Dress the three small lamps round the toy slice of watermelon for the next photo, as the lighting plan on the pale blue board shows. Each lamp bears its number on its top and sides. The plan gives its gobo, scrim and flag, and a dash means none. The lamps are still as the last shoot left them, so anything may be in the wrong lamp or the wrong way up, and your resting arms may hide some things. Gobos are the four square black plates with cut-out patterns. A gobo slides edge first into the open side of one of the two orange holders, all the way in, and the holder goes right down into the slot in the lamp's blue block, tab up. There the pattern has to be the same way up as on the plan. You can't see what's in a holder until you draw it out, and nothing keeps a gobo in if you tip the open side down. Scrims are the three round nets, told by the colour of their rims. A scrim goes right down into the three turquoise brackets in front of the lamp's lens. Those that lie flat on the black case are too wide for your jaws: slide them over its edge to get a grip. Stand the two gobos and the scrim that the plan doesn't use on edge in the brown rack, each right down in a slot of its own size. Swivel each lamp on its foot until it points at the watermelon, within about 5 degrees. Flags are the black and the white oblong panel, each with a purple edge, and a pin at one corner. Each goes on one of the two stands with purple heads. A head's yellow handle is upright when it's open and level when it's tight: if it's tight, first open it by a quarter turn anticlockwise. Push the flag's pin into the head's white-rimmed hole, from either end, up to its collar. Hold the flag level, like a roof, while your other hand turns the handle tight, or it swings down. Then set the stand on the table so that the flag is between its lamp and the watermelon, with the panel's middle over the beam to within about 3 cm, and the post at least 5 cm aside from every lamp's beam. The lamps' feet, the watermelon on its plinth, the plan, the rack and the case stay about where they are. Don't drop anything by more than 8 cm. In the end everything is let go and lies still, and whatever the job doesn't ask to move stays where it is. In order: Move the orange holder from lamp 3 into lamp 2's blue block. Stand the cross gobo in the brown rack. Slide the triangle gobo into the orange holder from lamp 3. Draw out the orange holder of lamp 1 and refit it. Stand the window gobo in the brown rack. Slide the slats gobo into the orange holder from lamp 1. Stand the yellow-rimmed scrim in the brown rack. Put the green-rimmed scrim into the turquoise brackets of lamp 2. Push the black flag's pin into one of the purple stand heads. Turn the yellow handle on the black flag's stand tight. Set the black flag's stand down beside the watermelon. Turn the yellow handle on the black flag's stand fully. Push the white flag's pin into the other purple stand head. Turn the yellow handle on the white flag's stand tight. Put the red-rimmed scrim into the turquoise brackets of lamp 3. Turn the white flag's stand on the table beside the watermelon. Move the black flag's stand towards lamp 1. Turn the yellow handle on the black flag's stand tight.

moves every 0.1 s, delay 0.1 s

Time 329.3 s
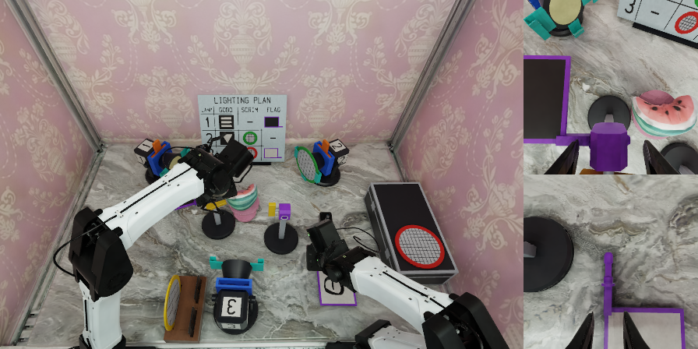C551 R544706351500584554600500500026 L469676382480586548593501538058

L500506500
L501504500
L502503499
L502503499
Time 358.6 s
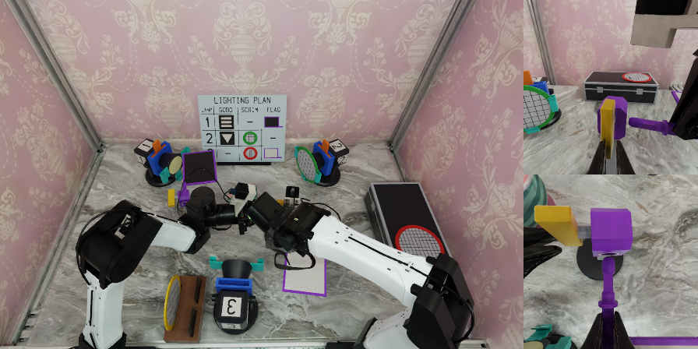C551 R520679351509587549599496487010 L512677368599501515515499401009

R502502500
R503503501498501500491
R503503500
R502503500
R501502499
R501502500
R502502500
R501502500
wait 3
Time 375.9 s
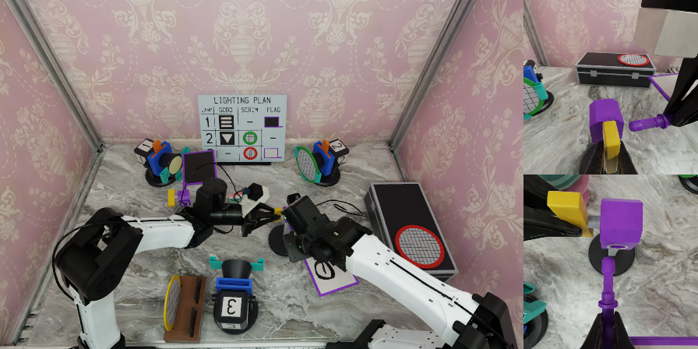C551 R526681347487587547595498530010 L515677364597521513514498401012

R505500502501502498491 L501498502
R504500501 L501498502
R503500501 L501498501
R502500501 L501498501
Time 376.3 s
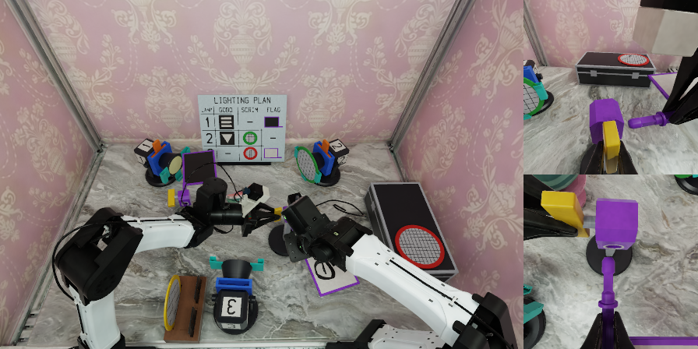C551 R526681347489587548596496529010 L515677364597521513514498401012

L501498501
L501498501
L501498501
L501498501
L501498501
L501498501
L501498501
L501498501
L501498501
L501498501
R501500502500501500491 L500498501
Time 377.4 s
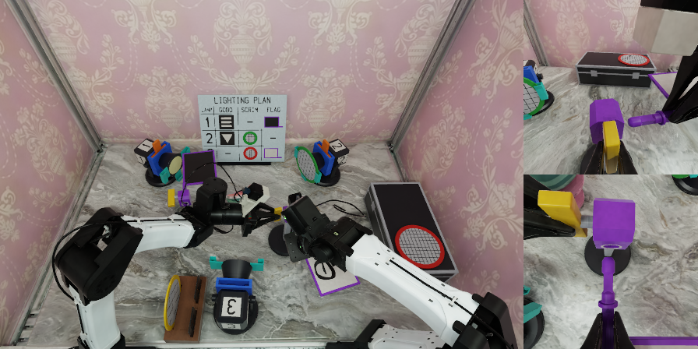C551 R527681347490587548596496529010 L515677364597521513514498401012

R501500503499502500491 L500498501
R501500505
R500499505499503500491
R501499504
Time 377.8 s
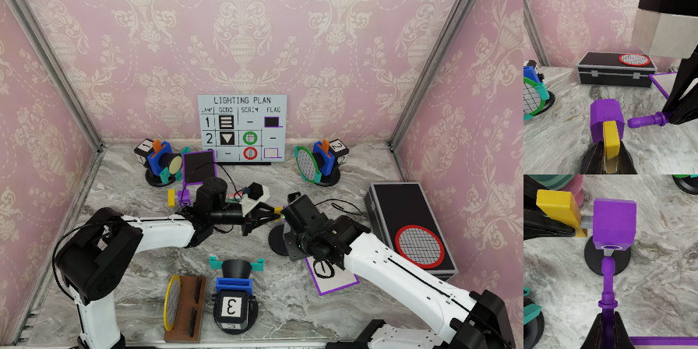C551 R527681348490588547596495528010 L515677365597521514514498401011

R501499502
hold
hold
hold
hold
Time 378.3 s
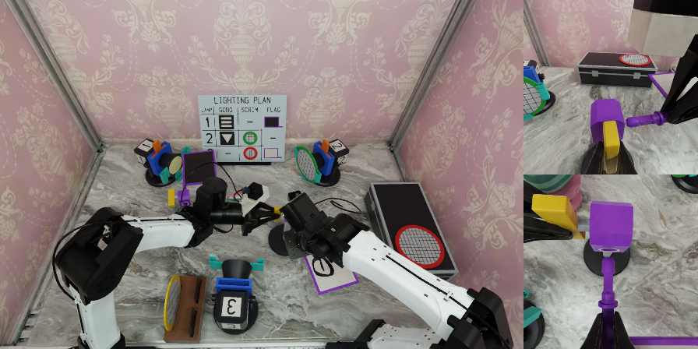C551 R527681349491588547596495527010 L515677365597521514515498401011

hold
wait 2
R497500501500501500491
R495501503499502500491
R495501505
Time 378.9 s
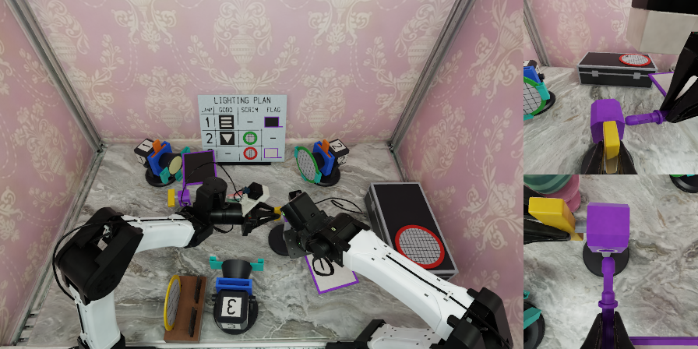C551 R527681349491588547597496526010 L515677365597521514515498401011

R498502506
R499501505
R498500506
R498500505
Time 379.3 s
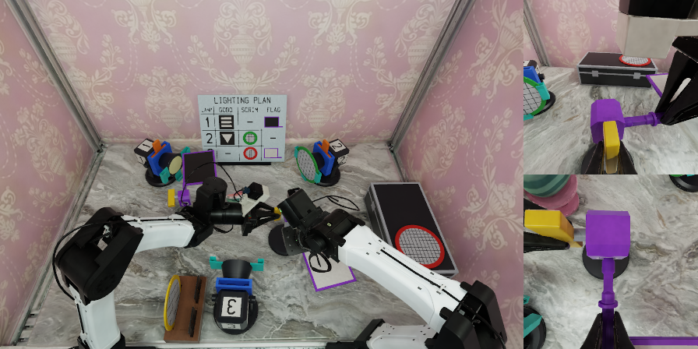C551 R526681351493588546597496524010 L515677365597521514515498401011

R498500503
R499501501
R499501501
R499501501
R499501501
R499501501
R499501501
R499501501
